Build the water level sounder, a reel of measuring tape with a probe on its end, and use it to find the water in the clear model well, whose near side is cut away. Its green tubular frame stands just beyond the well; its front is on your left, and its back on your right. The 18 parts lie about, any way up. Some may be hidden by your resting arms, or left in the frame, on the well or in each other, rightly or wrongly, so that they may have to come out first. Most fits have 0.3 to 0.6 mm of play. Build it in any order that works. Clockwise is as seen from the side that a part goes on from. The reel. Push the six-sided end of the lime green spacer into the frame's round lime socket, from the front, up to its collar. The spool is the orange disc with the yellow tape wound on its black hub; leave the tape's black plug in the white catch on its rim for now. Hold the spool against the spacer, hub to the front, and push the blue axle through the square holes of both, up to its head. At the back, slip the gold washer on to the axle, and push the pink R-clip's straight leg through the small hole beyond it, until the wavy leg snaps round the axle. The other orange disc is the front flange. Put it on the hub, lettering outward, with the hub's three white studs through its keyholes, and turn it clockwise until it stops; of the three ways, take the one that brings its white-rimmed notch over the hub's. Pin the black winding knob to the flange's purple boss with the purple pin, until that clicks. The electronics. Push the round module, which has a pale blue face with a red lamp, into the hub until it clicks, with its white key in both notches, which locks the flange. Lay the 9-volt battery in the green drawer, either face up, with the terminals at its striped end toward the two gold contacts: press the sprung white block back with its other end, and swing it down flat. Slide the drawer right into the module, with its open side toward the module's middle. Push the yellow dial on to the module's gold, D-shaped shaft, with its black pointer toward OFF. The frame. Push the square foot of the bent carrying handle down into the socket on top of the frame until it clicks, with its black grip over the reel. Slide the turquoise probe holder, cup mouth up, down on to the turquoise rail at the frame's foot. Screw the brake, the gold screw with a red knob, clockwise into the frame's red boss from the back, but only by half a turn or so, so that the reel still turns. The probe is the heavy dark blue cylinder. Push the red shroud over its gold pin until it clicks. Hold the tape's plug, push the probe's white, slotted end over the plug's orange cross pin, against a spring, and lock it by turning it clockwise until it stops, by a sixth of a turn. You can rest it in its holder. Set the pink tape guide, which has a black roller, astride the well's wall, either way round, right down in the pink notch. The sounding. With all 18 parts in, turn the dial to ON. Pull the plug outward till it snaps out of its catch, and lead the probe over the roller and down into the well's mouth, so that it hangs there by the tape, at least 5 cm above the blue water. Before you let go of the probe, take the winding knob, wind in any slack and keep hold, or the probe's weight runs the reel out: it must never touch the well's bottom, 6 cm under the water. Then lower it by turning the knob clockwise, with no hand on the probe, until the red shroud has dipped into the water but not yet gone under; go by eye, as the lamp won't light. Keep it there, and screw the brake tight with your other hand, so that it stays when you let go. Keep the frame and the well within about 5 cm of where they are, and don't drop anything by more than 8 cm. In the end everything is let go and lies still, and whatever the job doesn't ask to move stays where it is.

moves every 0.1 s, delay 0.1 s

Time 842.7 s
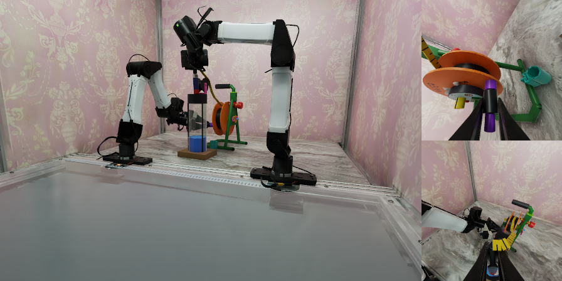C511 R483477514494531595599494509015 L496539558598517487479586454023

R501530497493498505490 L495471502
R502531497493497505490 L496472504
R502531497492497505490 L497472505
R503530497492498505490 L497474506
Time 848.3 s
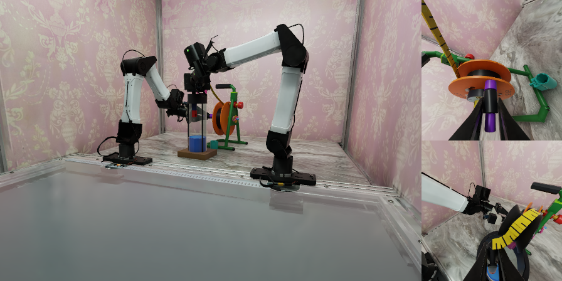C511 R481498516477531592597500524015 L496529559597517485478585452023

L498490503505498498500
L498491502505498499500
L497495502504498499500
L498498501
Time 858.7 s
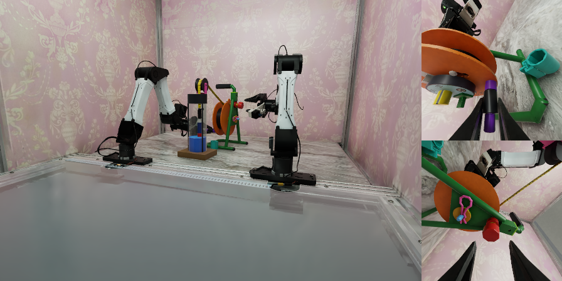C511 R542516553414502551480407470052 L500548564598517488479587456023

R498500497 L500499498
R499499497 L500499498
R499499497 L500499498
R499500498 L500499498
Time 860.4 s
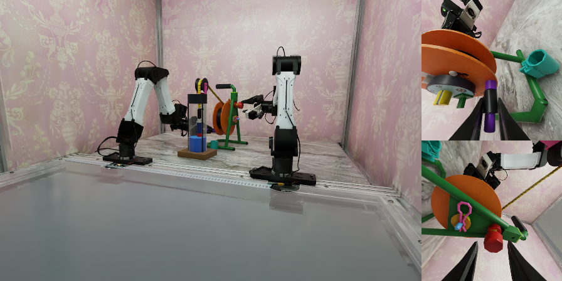C511 R538516554413502549481406471046 L500548563598517487479587456023

R495498513502503500500
R494497513502502499500
R496496511502502499500
R499495510502502499500
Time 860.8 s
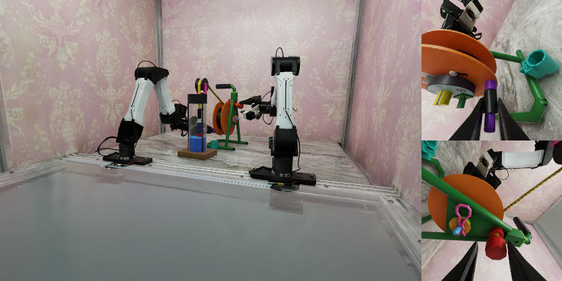C511 R535517556413502549481406471046 L500548563598517487479587456023

R501497508502502499500
R501497508502502499500
R501497508502502499500
R501497508502502499500
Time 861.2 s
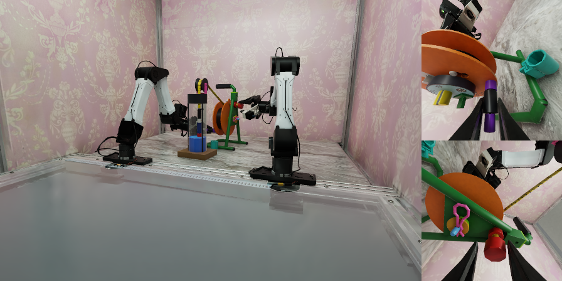C511 R535517557413502550481406471046 L500548563598517487479587456023

R501497506
R500499504
hold
hold
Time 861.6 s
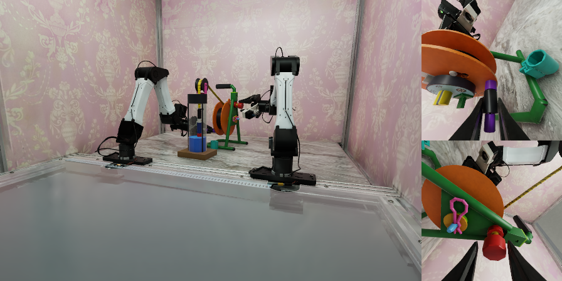C511 R536516558414502551480407470046 L500548563598517487479587456023

hold
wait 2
R499497499
R498495498
R498495498500500500495
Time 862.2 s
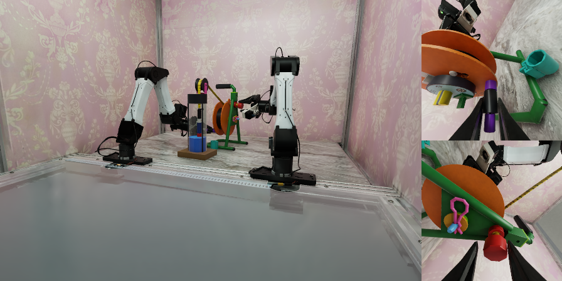C511 R535516558414502551480407470046 L500548563598517487479587456023

R499495499501500500495
R500495499501500500491
R500495498501500500491
R500496498501500500491
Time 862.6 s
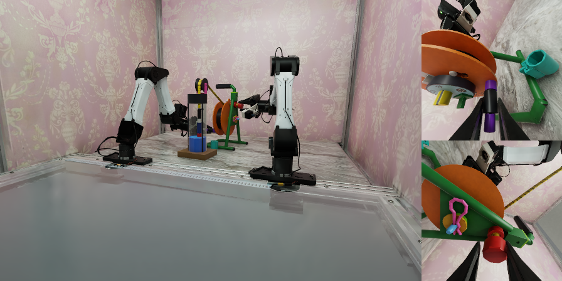C511 R535516559414502551480407470037 L500548563598517487479587456023

R501498498500500500491
R501499498499501501491
R501499498499500501495
R501499498499500500495
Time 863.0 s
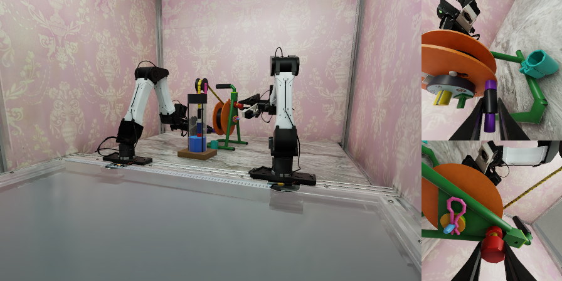C511 R535515558414502551480407469032 L500548563598517487479587456023

R501499499499500500495
R500499498499500500506
hold
hold
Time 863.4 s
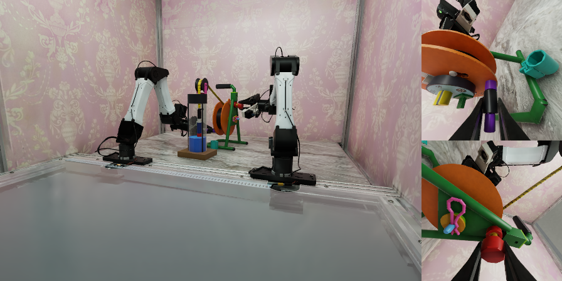C511 R535515558414502551480407470032 L500548563598517487479587456023

hold
hold
hold
hold
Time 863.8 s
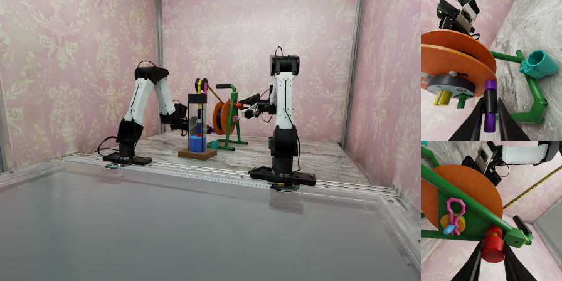C511 R535515558414502551480407471033 L500548563598517487479587456023

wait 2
R499499499487500508500
R499498499473500516500
R499498499461500523500
R499498499454500527500
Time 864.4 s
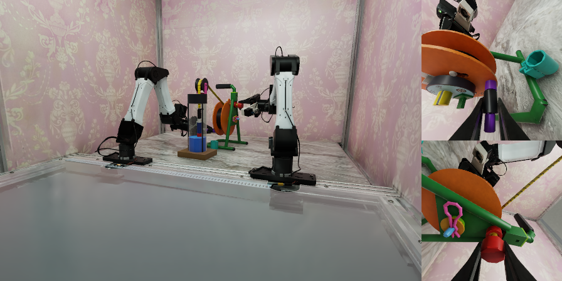C511 R535515558414502551489402486033 L500548563598517487479587456023

R499498500451500530500
R499498500449500530500
R499498500449500531500
R499497500449500531500
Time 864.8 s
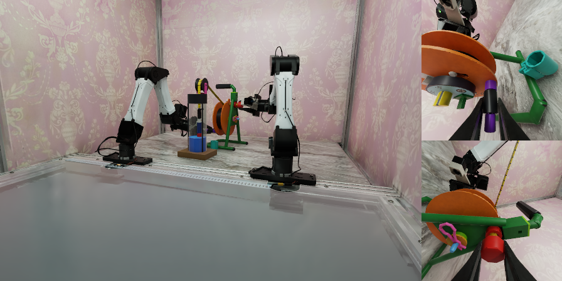C511 R535515559414503551512404526032 L500548563598517487479587456023

R499498500448500531500
R500497500449500531500
R500497501449500531500
R499497501448500531500
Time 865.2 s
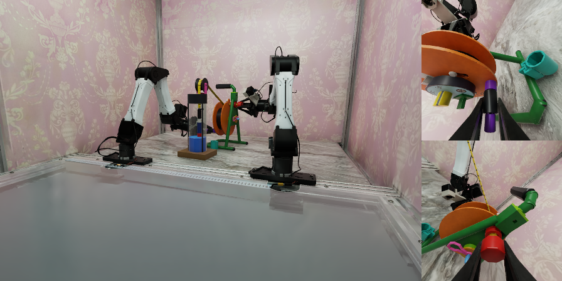C511 R534515559414503550539439570032 L500548563598517487479587456023

R499497501449500531500
R499497501449500531500
R500497501449500531500
R500497501449500531500
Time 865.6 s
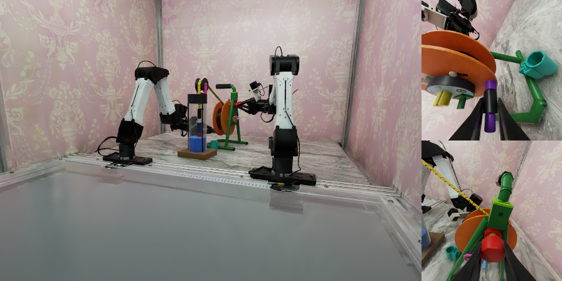C511 R534515558413502550549484586032 L500548563598517487479587456023

R500497501449500530500
R499497502449500530500
R499497502449500530500
R500498502449500530500
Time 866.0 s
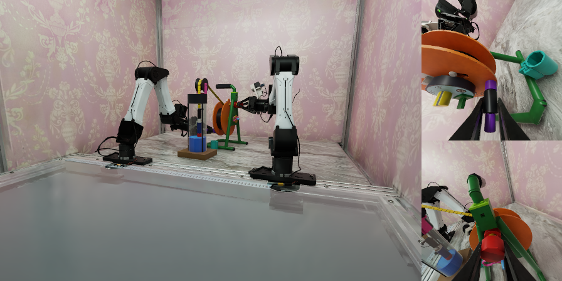C511 R534516558413502549546539580032 L500548563598517487479587456023

R500498502463500522500
R500498502476500514500
R500498502488500508500
R501498502494500504500
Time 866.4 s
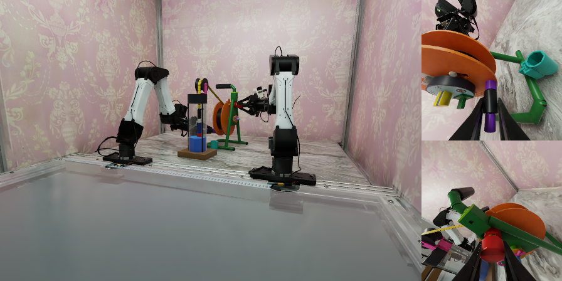C511 R534515558413501549535571560032 L500548563598517487479587456023

R500498502497500502500
R500498502
R500498502
R501498502
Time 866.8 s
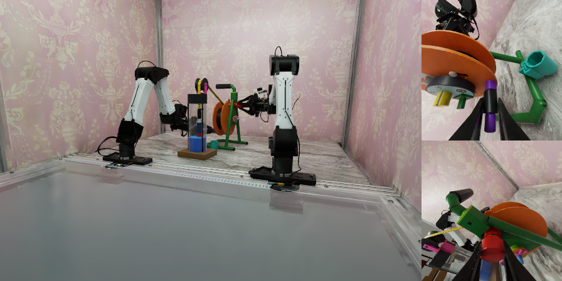C511 R534515558413501549533575557032 L500548563598517487479587456023

R500498502
R500498502
R500498501
R501498501
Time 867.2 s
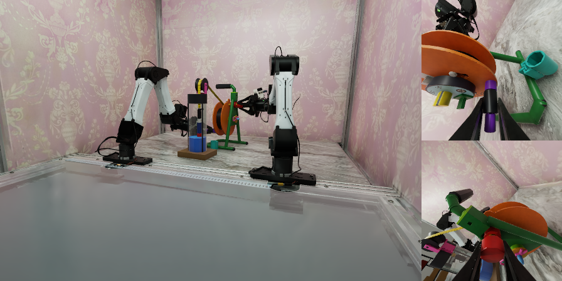C511 R534515558413501549533576557032 L500548563598517487479587456023

R501498501
hold
R500498501490500506500
R500498501479500513500
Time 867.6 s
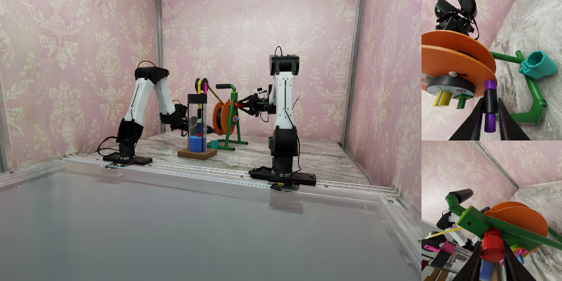C511 R534515558413501549532576556032 L500548563598517487479587456023

R500499501470500518500
R500498501465501521500
R499499501463501522500
R499499501462501523500
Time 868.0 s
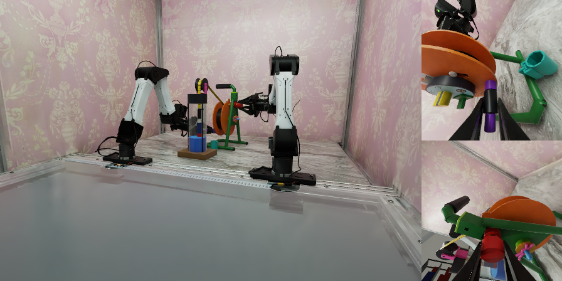C511 R533515558413501549519592533032 L500548563598517487479587456023

R500499501461501524500
R501499501460501524500
R501499501460501524500
R500500501460501524500
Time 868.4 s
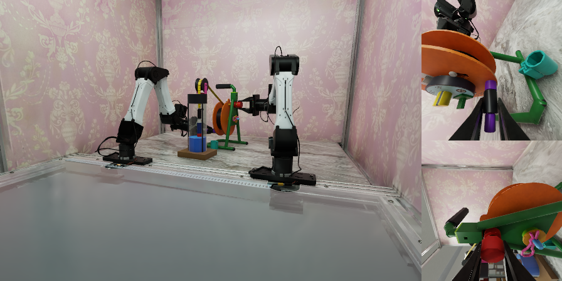C511 R533515558413500549498600496032 L500548563598517487479587455023

R500500501471501517500
R500500501482500511500
R501500501491501506500
R501500501495500503500
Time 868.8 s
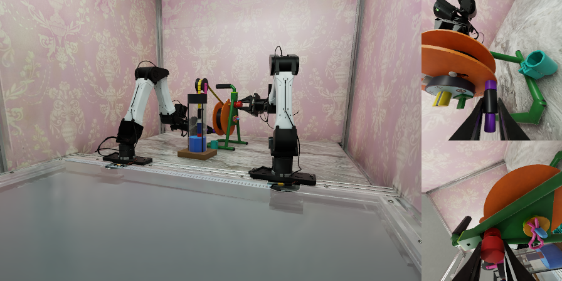C511 R533515558413500550483594470032 L500548563598517487479587455023

R500500501498500502500
hold
hold
hold
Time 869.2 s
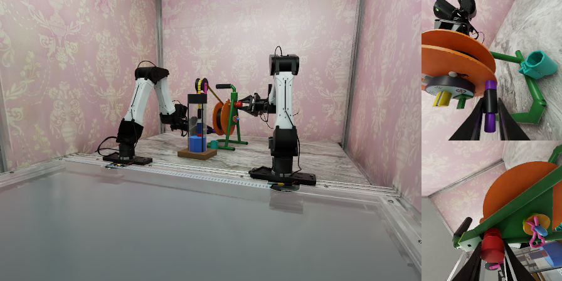C511 R533515558413500550481592466032 L500548563598517487479587455023

hold
hold
R501500501502501499515
R501500501502501499515
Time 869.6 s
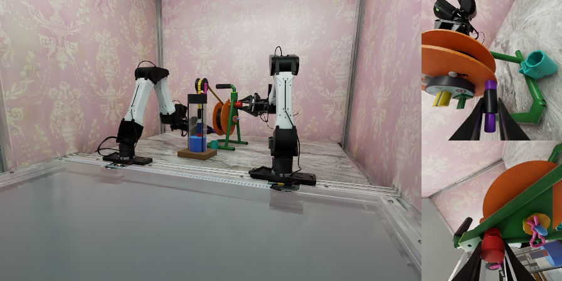C511 R533515558413500549480592465034 L500548563598517487479587455023

R501501500501501499509
R500502500
R500503500
R500503500
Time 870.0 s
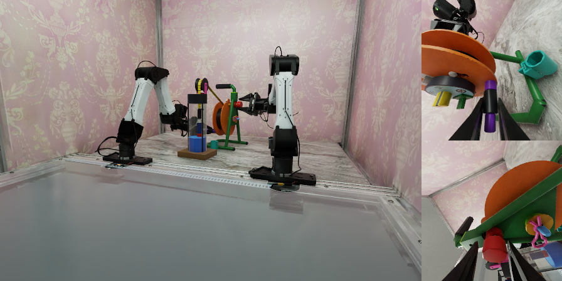C511 R533514558413499550481592467046 L500548563598517487479587455023

R501503500
R500503499
R500503499511500493500
R500502499524500485500
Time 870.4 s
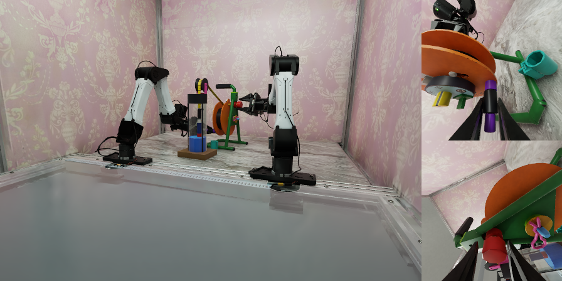C511 R533514559413500550481593469046 L500548563598517487479587455023

R501502498535500479500
R501501498541499476500
R500501498544499474500
R500501498546499473500
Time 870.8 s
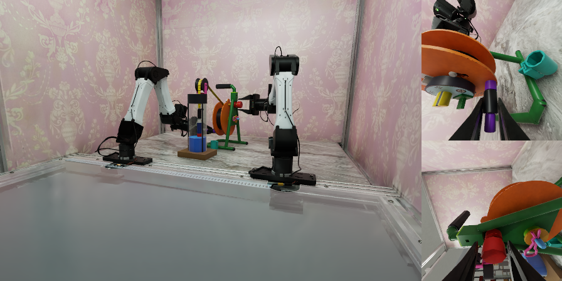C511 R533515559413500550499600499046 L500548563598517487479587455023

R499501498533499480500
R499501498521499488500
R499501498510499494495
R499501498505499497495
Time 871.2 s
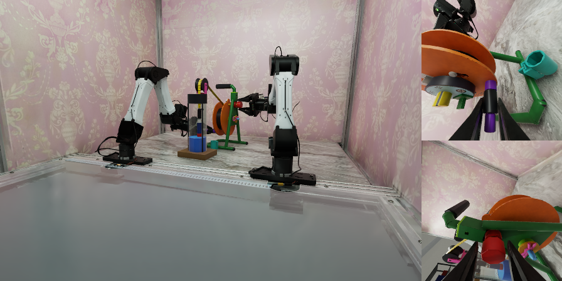C511 R533515559413500550517594530045 L500548563598517487479587455023

R499501498502499499491
R499501498501499499491
R500501498500499500491
R500501498500499500491
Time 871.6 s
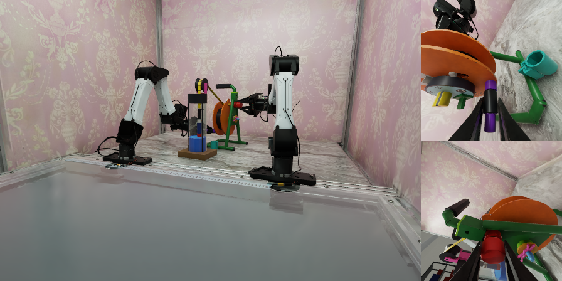C511 R533515559413501550519593532033 L500548563598517487479587455023

R499499498501499500491
R499499498501499500495
R499499498500499500495
R500500498500500500495
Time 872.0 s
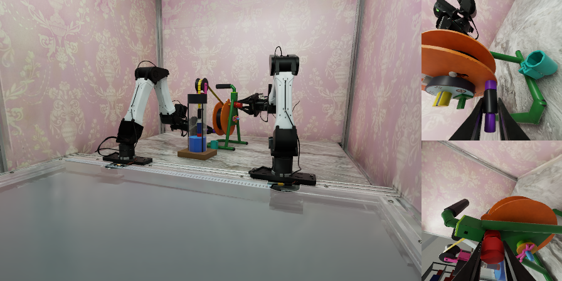C511 R534515559413501550519593532031 L500548563598517487479587455023

R499500498500499500506
hold
hold
hold
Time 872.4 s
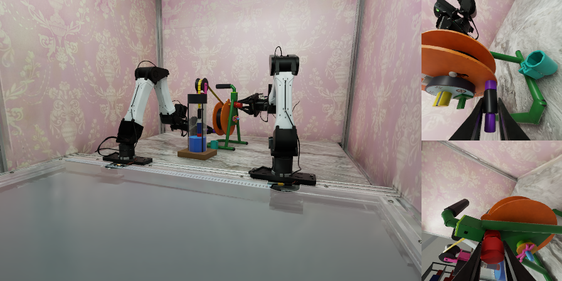C511 R534515559413501550519593533032 L500548563598517487479587455023

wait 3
R499500499490500506500
R499500499479500512500
R499500499470500518500
R500500500464500521500
R500500500472500516500
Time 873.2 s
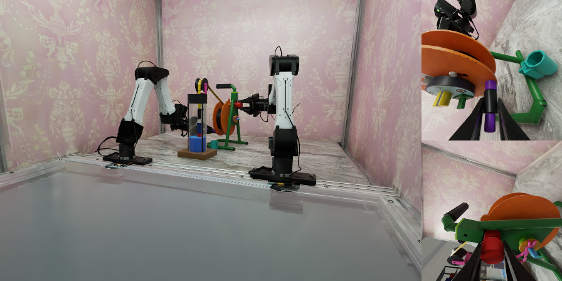C511 R534515559414500550511598518032 L500548563598517487479587456023

R500499500481500511500
R500499500489500507500
R500499500492499505500
R500499500494500503500
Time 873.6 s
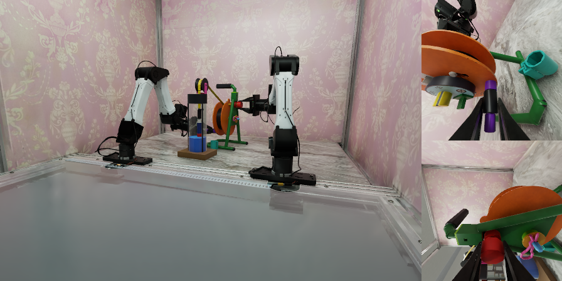C511 R534515559414500551501600502032 L500548563598517487479587456023

R500499500496500502500
R499499500497499501500
hold
hold
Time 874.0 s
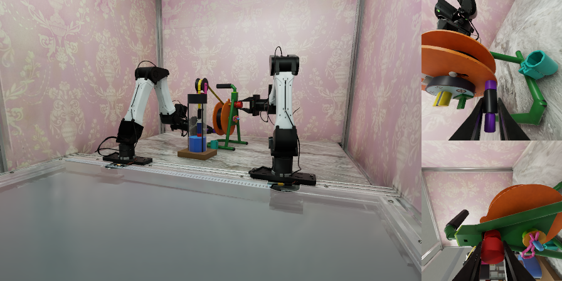C511 R534515559414500551499600499032 L500548563598517487479587456023

hold
R500499500502500499500
R500499500505500497500
R500499500505500497523
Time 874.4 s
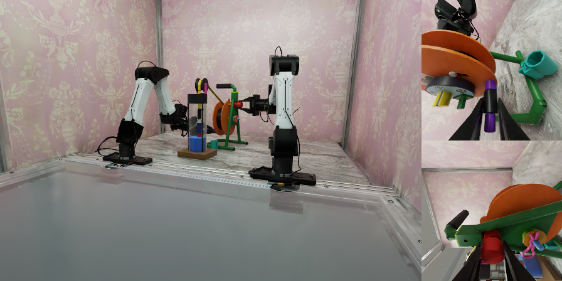C511 R534515559414500551499600498032 L500548563598517487479587456023

R500499500505500497523
R501499502505501497514
R502498504506502497500
R503498505506503497500
